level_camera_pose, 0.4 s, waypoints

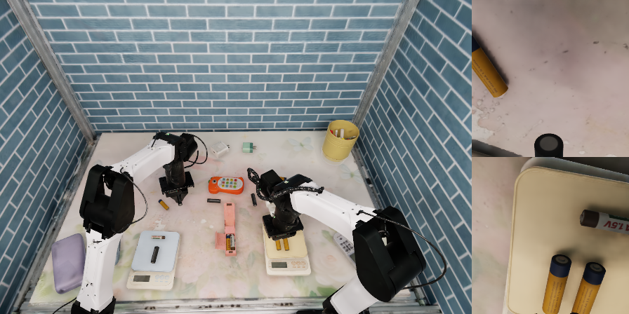R 135 782 371, 0 100 0, 97 0 24, 19. L -187 795 512, -5 99 -9, 93 8 35, 13. Camera 866, 1 75 66, 100 -1 0
R534695343500600500597500524019 L453699378495599491593508535013

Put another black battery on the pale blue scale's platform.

R529699384487599512575502566030 L448695343500600499600500503000
